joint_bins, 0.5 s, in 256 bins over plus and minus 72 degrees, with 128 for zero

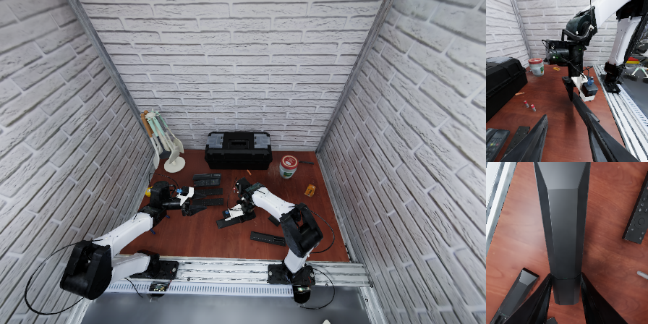R joints 37 97 66 -53 -19 -78, 229 -75 79, -10 32 -94, 92 40 4, 40. L joints -11 68 31 12 65 23, 243 92 208, 16 -97 -18, -99 -17 1, 55. Camera -112 -102 932, 63 2 -77, 3 -100 -1

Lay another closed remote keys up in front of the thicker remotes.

118 111 109 149 98 142 81 128 128 128 128 128 128 151
